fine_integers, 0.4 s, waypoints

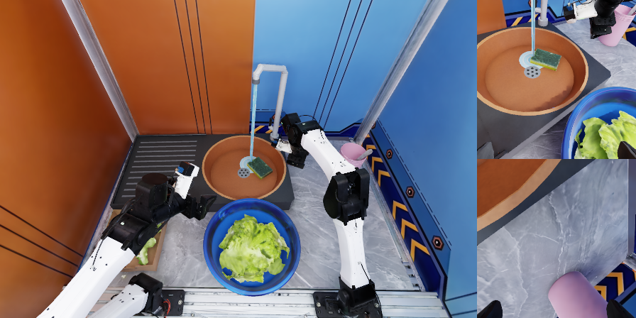R 508 -222 140, 36 -31 -88, 80 -38 47, 79. L 258 149 261, 67 -58 -46, -59 -80 15, 94. Camera -121 31 860, 65 1 -76, 1 -100 0
50848,-22153,14045,22671,13876,2069,7942,25795,14932,26052,22718,-6367,13012,9360

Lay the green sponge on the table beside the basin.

51289,-14667,12334,26910,12158,5406,8704,25798,14929,26067,22714,-6370,13017,9360
